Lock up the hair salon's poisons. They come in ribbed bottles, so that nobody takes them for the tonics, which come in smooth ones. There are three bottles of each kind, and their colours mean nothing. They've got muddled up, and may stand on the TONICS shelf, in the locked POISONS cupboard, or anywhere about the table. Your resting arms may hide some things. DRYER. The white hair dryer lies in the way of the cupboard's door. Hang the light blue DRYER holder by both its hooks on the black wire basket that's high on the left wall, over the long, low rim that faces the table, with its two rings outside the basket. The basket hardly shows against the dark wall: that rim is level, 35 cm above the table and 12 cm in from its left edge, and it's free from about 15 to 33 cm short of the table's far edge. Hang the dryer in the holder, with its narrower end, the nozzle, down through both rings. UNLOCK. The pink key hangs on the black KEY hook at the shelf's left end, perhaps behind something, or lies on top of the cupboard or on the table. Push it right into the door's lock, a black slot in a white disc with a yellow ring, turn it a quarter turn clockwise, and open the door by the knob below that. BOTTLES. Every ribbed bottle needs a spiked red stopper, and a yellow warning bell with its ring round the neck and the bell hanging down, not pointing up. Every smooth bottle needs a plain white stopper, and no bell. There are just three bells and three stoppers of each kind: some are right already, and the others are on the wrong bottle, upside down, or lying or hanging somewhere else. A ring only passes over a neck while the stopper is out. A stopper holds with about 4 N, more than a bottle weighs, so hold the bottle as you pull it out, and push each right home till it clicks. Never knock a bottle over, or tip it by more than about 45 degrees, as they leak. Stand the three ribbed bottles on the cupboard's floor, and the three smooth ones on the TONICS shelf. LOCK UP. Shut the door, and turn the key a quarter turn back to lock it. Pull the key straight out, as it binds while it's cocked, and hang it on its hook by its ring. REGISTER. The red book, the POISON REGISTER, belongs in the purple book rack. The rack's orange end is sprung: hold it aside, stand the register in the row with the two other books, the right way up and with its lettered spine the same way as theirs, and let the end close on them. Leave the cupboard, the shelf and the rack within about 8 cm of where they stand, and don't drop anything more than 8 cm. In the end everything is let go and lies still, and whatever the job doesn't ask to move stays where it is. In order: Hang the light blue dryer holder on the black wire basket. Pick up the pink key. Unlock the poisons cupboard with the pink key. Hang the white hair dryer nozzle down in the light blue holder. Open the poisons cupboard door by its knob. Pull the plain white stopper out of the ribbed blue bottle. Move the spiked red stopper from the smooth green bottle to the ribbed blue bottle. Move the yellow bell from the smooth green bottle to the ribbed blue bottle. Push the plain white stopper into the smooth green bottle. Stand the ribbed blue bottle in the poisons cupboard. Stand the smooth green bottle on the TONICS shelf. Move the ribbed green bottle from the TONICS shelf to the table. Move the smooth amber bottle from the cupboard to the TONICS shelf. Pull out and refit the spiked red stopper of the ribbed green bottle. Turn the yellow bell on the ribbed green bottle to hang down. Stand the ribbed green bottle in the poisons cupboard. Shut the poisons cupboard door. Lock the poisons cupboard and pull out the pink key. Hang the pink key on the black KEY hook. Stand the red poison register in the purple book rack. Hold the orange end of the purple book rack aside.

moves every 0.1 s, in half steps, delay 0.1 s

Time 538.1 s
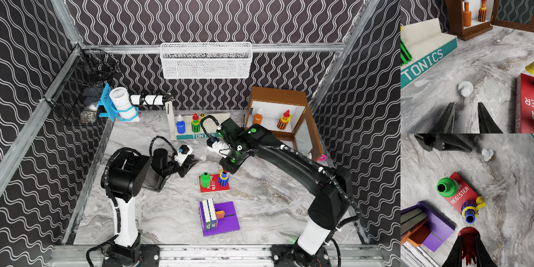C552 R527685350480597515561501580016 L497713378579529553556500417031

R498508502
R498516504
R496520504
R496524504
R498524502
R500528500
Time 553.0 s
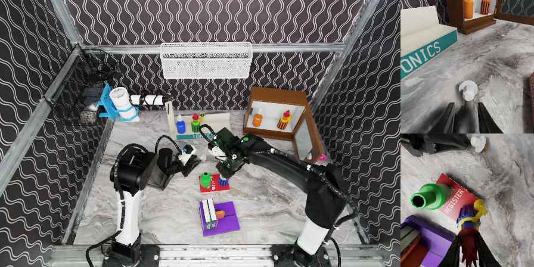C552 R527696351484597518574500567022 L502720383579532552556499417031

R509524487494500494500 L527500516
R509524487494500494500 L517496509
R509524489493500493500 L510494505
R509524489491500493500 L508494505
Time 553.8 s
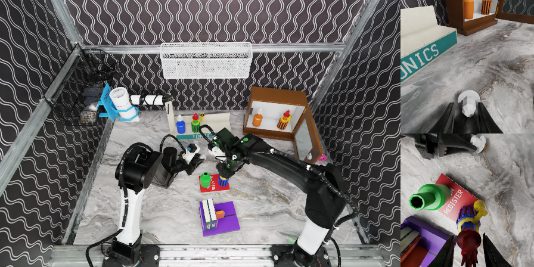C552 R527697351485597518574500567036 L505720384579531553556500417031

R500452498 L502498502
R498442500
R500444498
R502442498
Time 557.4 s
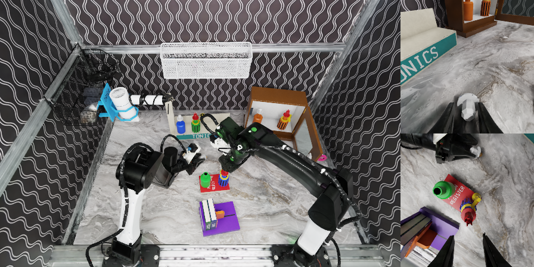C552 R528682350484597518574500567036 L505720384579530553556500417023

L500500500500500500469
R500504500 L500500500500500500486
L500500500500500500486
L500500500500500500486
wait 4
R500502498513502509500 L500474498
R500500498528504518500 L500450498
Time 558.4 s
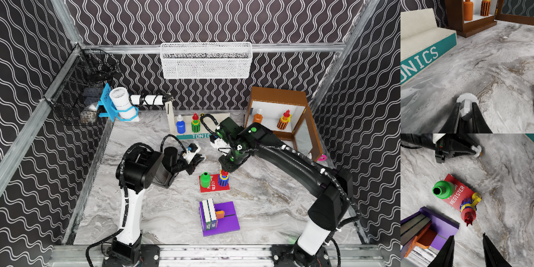C552 R528683350484597518574500567036 L505720384579530553556500417016

R502490498540506529506 L500428494491496513490
R491460509553508540506 L499410490486492523490
R481450518562510545506 L502404474481488534490
R480456522562512545500 L503418458473488542490
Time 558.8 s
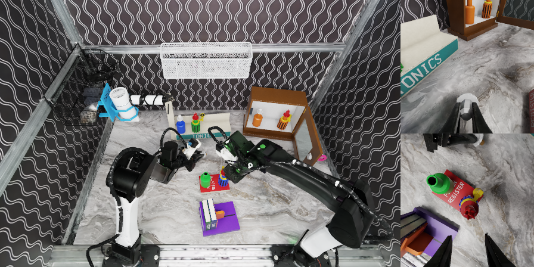C552 R532687345474591531575499566043 L506706384575537554558501419015

R480460526547510534500 L497468458473490536490
R482462528543510533500 L488490447469488537490
R482462528543510533500 L483496435467486537490
R491470515543510533500 L486476429471488536490
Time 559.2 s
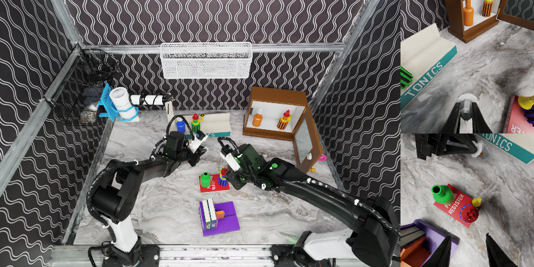C552 R532690344464580548577497563044 L507699376564558551562501421015

R493470513543512533509 L496442426476488532490
R493468515545512537509 L494432426478486532490
R493470513545512537505 L488444423474484532490
R497484508549514540506 L483456415469484537490
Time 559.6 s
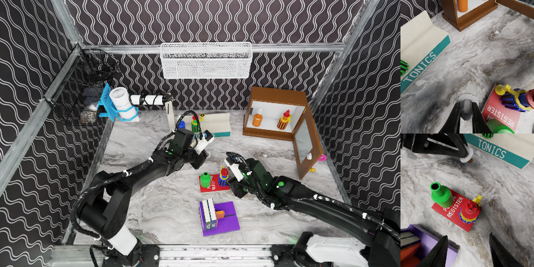C552 R534694342458570558579496561052 L510689368556568548563503423015

R494494506552516544506 L479460411465482539490
R493484511545514541500 L476472426471484534490
R489478517543516541507 L471480436474484532490
R482466522546516543507 L466492447474486530490
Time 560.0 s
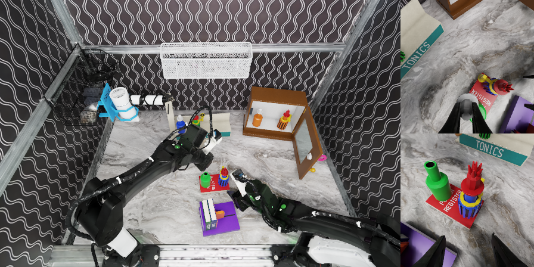C552 R536704339454557568581495558061 L512682359543580541566502425015

R483480515541516541500 L470494454476488528490
R487480515535516537500 L477498462480490524490
R486458521533514537500 L479506466482492522490
R482436526531512536500 L479506468476490528490
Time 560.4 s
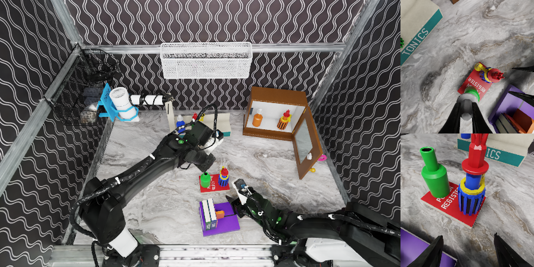C552 R536712337453548575583494555064 L510680354533587535569502428015

R484430523525510532500 L482502469471488536490
R485436519520508526500 L482508475474490532490
R491450515514508519500 L474520472478492528490
R495462510511506515500 L465528469482492524490
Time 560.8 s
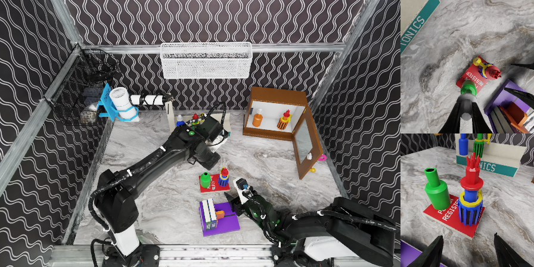C552 R534707339451538579584498554064 L511680353522594527571503430015

R497468508509506511500 L472522476487494519490
R497472508507504511500 L483516483491496515490
R498480504505504508500 L487512487493498511490
R498486504502502506500 L489506489495498508490
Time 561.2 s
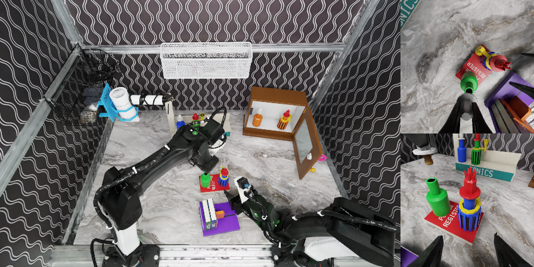C552 R534704340451533581586500552064 L509684352516596522573504431015

R498492502 L489502489496498506490
L489498489496498506490
L489498491498498506490
L489496491498500506490
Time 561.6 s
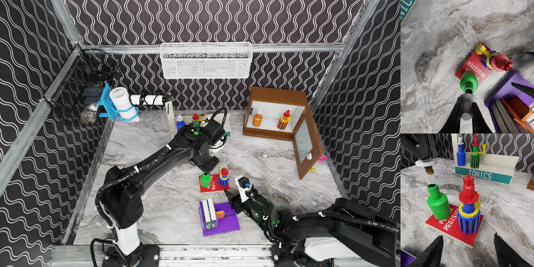C552 R534703340451532581586501551064 L509685352515597521573504432015

L489498491498500506490
L491498491
L495498492
L498496496
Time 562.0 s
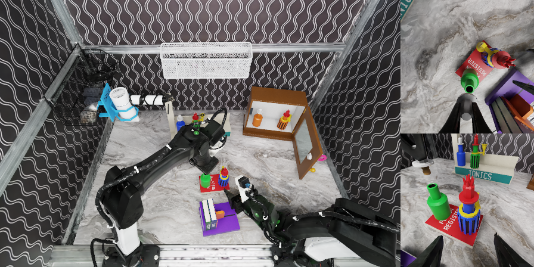C552 R534703340451532581586501551064 L508685351513597521573505432015

L498496498
hold
hold
hold
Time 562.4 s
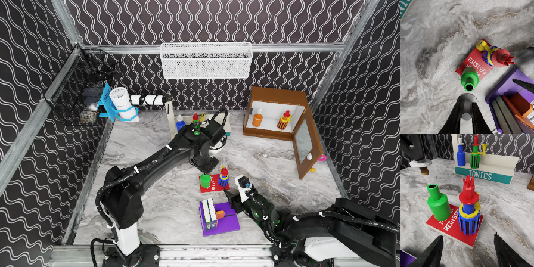C552 R534703340451532581586501551064 L508684350512597521573505432015

hold
L502506500
L502512502
L504518502
L504520502
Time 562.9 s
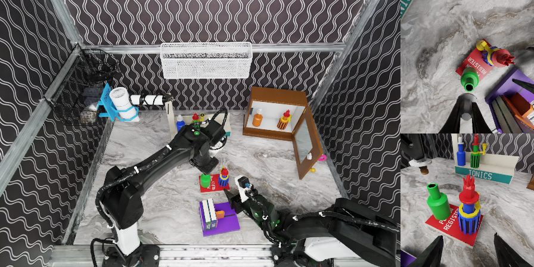C552 R534703340451532581586501551064 L508685350512597521573505432015

L504524500
L504526500
L504526500
L504520502
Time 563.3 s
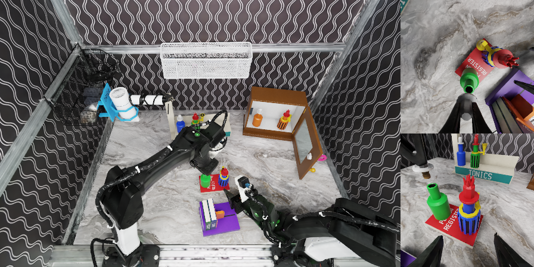C552 R534703340451532581586501551064 L508687350512597520573505432015

L504512502
L504510502
L502510502
L502510500
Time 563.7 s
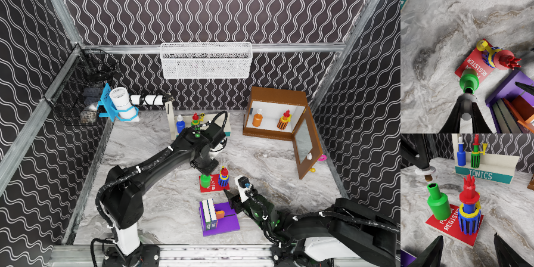C552 R533703340451532581586501551064 L508688351512597521573505432015

L502508500
L502504500
hold
hold
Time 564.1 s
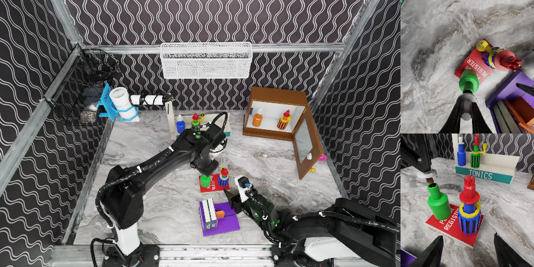C552 R533703340451532581586501551064 L508689351512597521573505432015

hold
hold
L498506498
L500510500
L500512500
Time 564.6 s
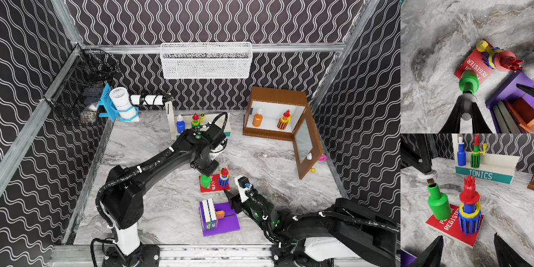C552 R533703340451532581586501551064 L508690350512597520573505432015

L500510502
L502512502
L500514500
L500508500
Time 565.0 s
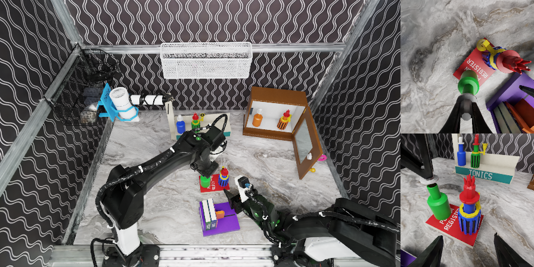C552 R533703340451532581586501551064 L508692351512597521573505432015

hold
hold
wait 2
L498506498
L498512498498500502490
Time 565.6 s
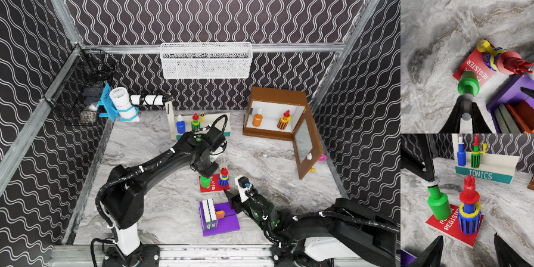C552 R533703340451532581586501551064 L508693351513597521573505432015

L498514498
L496514496496500504490
L494516494494500504490
L491518493493500507490
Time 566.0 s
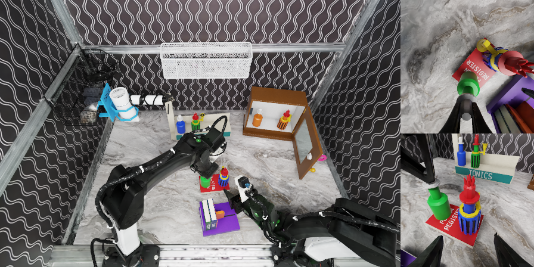C552 R533703340451532581586501551064 L508693351513597521573505432015

L489522491491500507490
L487526487491500509490
L485528487489500509490
L483530485487500511490
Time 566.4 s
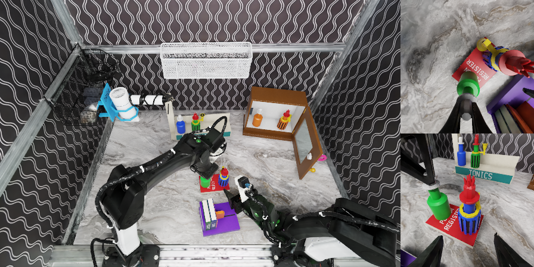C552 R533703340451532581586501551064 L508694350513597521573505432015

L480534481485500513490
L478538480485500515490
L476542478483500515490
L474546476481500518490
L474550474481500518490
L474548476481500518490
L474548476481500518490
L474548476481500518490
L474548476481500518490
L474548476481500518490
L474548476481500518490
L474548476481500518490
L474548476481500518490
L487526489491500509514
L500504500500500500506
L498508500
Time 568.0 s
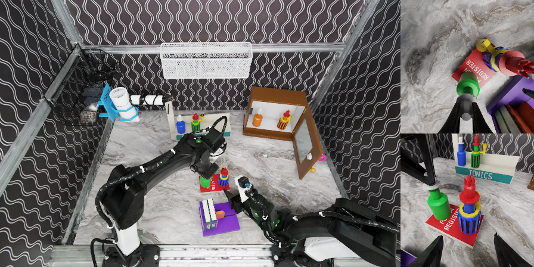C552 R533703340451532581586501551064 L508695350512597520573505432024

L502504504
L498512498498500502500
L491520493494500504500
L494518494494500504500
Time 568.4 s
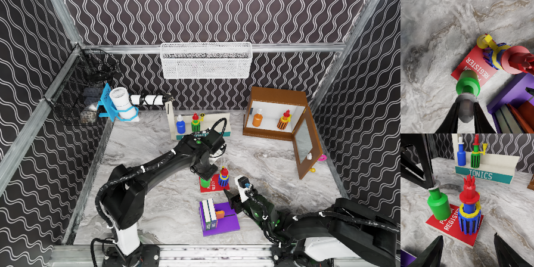C552 R533703340451532581586501551064 L508696350512597520573505432021

L494518494494500504500
L494518494494500506500
L494518494494500506500
L498506498496500502516
L502494504500500500516
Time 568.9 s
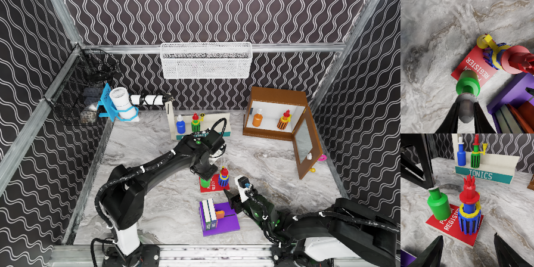C552 R533703340451532581586501551064 L507696350512597521573506432032

L502474502500500500509
L500454498
L497420492502500496500
L495398490505502492500
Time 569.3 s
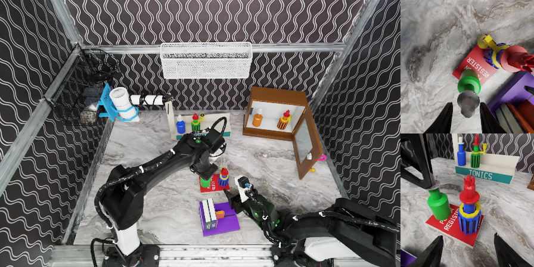C552 R533703340451532581586501551064 L508692350512597521573506432036

L493414489515502481500
L493434489524504470500
L493462493531506463505
L502478504535508459505
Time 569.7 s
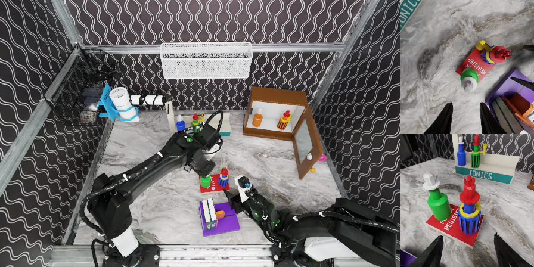C552 R533703340451532581586501551064 L504684346523593530573505432040

L513484515541510455505
L516480523544510450500
L514478527548510448505
L512474529550512446500
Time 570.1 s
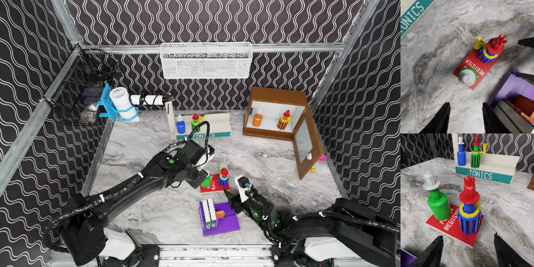C552 R533703340451532581586501551064 L501688344537583541572503430045

L510478525552512446506
L508480521552514446500
L505488516554514446507
L505488514554514448505
